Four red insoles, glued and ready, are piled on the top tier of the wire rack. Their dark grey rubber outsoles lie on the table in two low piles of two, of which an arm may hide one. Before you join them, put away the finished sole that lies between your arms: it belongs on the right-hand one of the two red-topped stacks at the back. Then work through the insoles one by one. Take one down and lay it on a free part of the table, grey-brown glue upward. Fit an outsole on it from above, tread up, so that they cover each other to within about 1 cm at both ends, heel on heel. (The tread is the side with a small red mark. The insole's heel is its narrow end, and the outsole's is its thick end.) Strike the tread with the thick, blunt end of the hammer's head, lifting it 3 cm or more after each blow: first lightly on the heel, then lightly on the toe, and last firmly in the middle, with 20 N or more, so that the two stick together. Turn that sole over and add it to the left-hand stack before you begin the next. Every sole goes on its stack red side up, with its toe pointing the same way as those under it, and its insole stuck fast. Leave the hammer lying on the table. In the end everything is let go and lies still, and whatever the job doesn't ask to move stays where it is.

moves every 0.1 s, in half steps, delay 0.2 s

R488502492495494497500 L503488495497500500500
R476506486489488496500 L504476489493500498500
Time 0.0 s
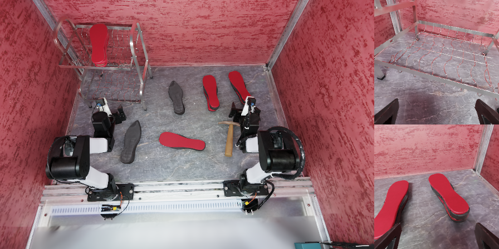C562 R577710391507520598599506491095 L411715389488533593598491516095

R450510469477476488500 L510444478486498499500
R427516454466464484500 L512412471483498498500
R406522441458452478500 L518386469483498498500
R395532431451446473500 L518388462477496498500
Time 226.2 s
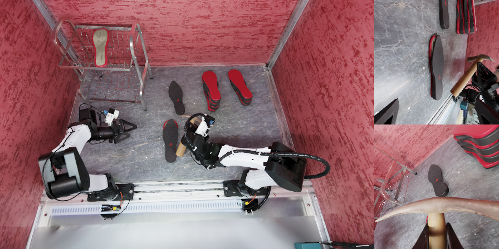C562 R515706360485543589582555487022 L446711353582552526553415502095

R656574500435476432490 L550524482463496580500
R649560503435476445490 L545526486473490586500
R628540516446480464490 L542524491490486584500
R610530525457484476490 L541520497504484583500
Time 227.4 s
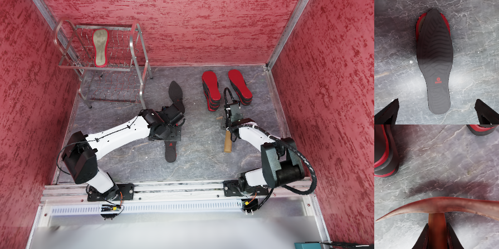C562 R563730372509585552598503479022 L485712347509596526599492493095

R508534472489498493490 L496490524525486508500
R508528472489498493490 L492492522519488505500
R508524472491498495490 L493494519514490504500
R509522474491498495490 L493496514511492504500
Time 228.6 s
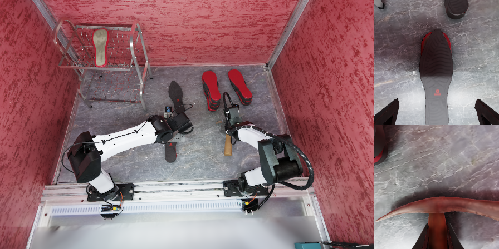C562 R563735370509586550598501480022 L486711350500590543600500500095

R504502492
R506504492
R505502493
R504504492
R504504492
R504504492
R505502493
R504504492
R503504495
R503504495
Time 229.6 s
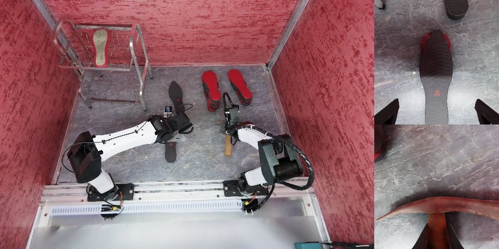C562 R563735369509587549598501481022 L486711350500590543600500500095

R503504495
R502504496
R502504496
R503504495499500498540 L501506492
R503504495499502498540 L503512482502500499500
R497484497498500501540 L503524463
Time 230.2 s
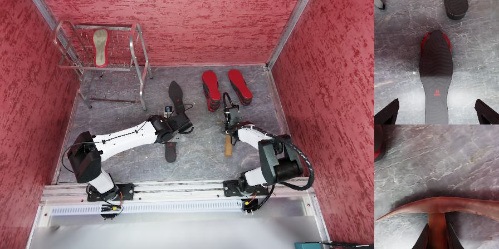C562 R564735369510587549598500481028 L486711350500590543600500500095

R490460506501500507535 L500536448
R477414516510502518528 L496542436
R466376528519506526512 L496538433503496495500
R445366528534514553500 L497530440506494492500
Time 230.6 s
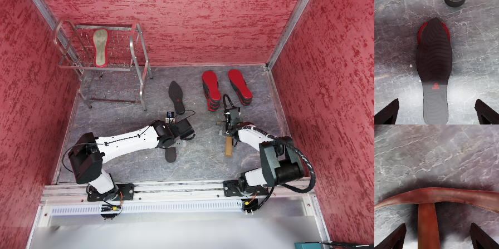C562 R566734366514588545598495480089 L487716344499591541600502497095

R426376518540520576500 L499524449508494491500
R411396506541520596500 L499522467509492489500
R401404507540516607500 L496526480509494492500
R396404509538508614500 L495526494509494492500
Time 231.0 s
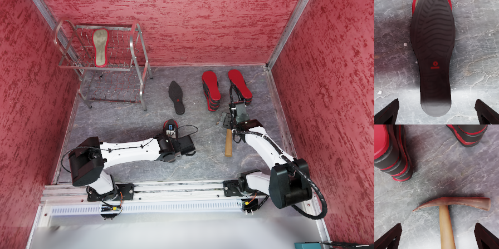C562 R561714369502579561595518474094 L487723333499592540600502496095

R388388516540500620500 L495528504508494494500
R384370517540490623500 L496528508506496495500
R382356515540482623500 L496532511506496498500
R383352509536472618500 L493536511506496501500
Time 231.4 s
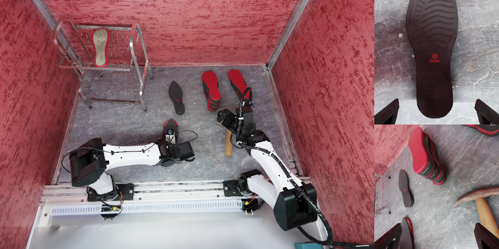C562 R551704367475562575572563472094 L487728331501591541600500497095

R388352503534464612500 L491538508
R399362498528460596500 L485534507
R410370495527458582500 L484528508
R428392492523462562500 L485520507
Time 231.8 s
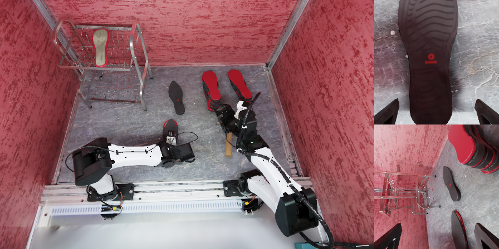C562 R538691369448532579533593484094 L488732331502591541600499498095

R443410488520466549500 L485514507504498505500
R459430485517472533500 L485510507504498505500
R469444484515478521500 L484508508504498505500
R474456485513482515500 L485506507504498505500
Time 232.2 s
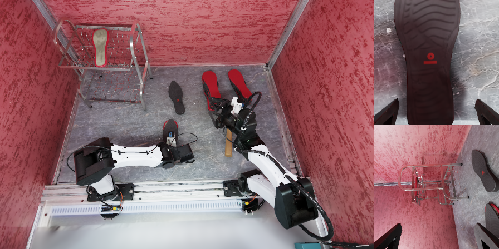C562 R530681370434512574508599491094 L488734331502591541600498498095

R477464485512484511500 L485506507504498505500
R478468487511484509500 L485506504
R481470487512484508500 L487506503
R483474489511486507500 L493504501
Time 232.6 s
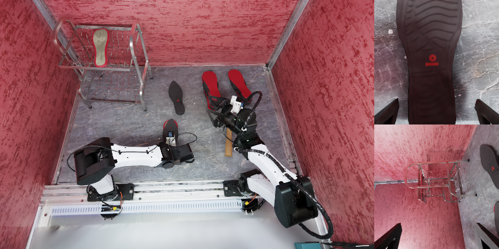C562 R529679370432508573503600493094 L487734332501591542600499498095

R488478492509490505500
R493484495507494502500
R497492497
hold
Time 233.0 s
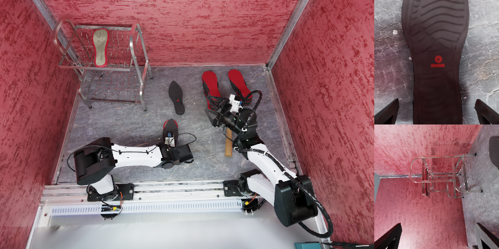C562 R527676369428503569501600496094 L486735332500590543600501499095

hold
hold
hold
hold
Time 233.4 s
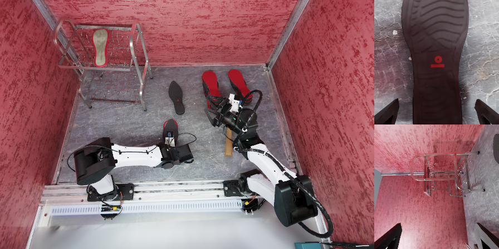C562 R527675368427502568500600498094 L486735332500590543600501499095

hold
L500500500500500500460
L500500500500500500460
L500500500500500500460
L500500500500500500479
L500500500500500500484
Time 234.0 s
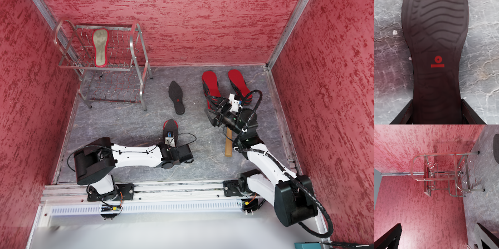C562 R527675368427502568500600498094 L486735332500590543600501499054

L500500500500500500486
L500500500500500500486
L500500500500500500486
hold
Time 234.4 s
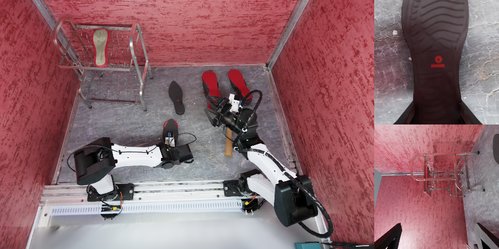C562 R527675368427502568500600498094 L486735332500590543600501499050

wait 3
L499482498
L499462496497500500490
L521414506494492474490
L547368518493486445490
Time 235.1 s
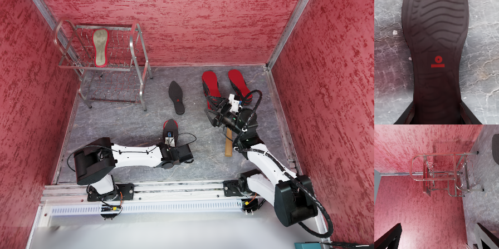C562 R527675368427502568501600497094 L486735332500590543600501499050

L562336540495478413490
L568326553498474395490
L565340555500476388490
L565354555500480385490
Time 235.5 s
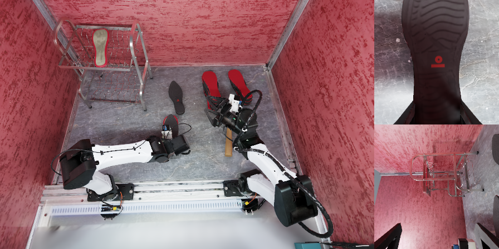C562 R527675368427502568501600497094 L489720335516590541598479507050

L564358551506488383490
L565346555512494378490
L566328557524500376490
L562310558533504374490
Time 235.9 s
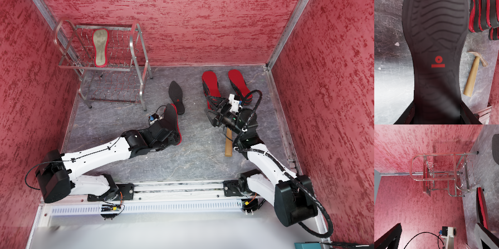C562 R527675368427502568501600497094 L493706344549574545575437521050

L556312552540510383490
L547316547544514390490
L541332536544514409490
L536352530542516423490
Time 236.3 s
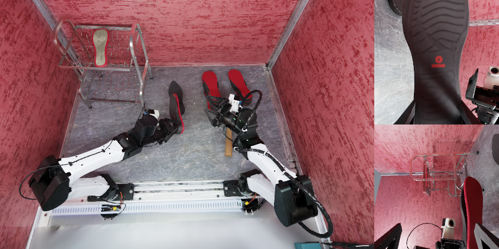C562 R527675368427502568501600497094 L497695353573543553538410520050

L530378517535514442490
L522398510531514456490
L514406501526512465490
L510414497525510471490
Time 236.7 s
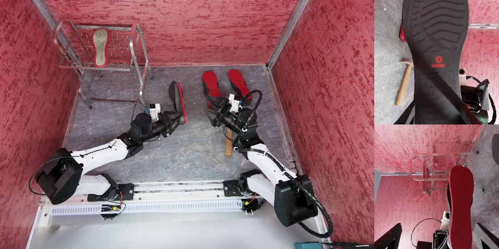C562 R527675368427502568501600497095 L501688360582518555514402512050

L508420494522508476490
L508426494522508479490
L506430492520508481490
L506432492520508481490
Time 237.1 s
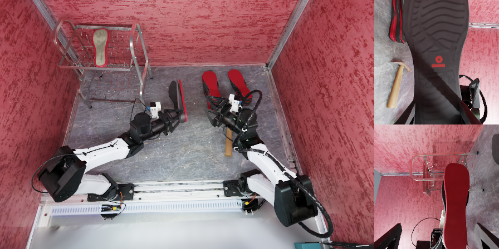C562 R527675368427502568501600497095 L502685360583513554509401510050

L505436493519506482490
L505442496516504484490
L502454499514502488490
L500462500511502491490
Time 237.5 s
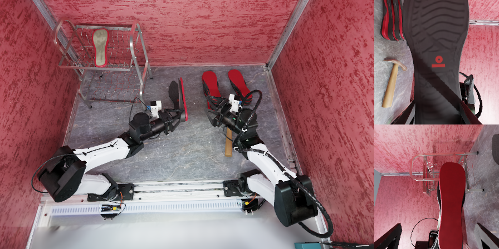C562 R527675368427502568501600497095 L503682360585508553505400506050

L500472500508500494490
L500478500505500496490
L500484500
L500490500
